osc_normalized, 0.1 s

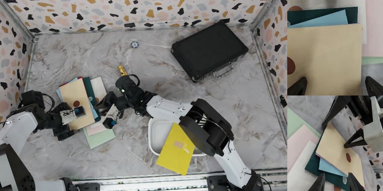R 310 206 56, -10 90 -42, 48 41 77, 34. L 277 314 26, 19 -39 -90, -95 -29 -8, 86. Camera 51 38 828, 38 -2 -93, -5 -100 0

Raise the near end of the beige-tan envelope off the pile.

[0.000, 0.000, 0.000, 0.000, 0.000, 0.000, 0.21, -0.030, -0.003, -0.019, -0.002, 0.032, 0.007, -1.00]
